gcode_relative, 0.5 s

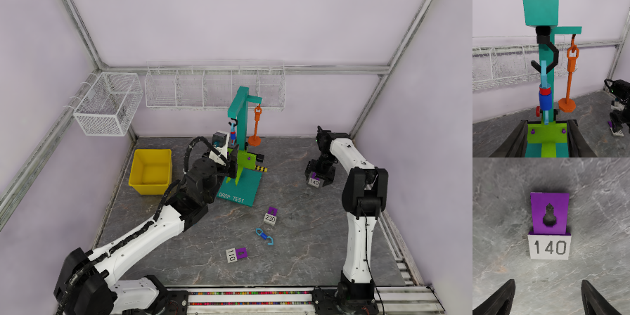R 442 -302 49, -5 5 -100, -44 -90 -2, 68. L 369 68 354, 94 -34 -4, -34 -94 -1, 42. Camera -102 56 877, 63 -1 -77, -1 -100 1

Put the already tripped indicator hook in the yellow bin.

T1 G91 G1 X-0.6 Y0.2 Z-0.1 A0.0 B0.0 C0.0 S68.5
T2 G91 G1 X-0.3 Y-0.5 Z0.4 A-0.1 B0.1 C0.2 S42.1
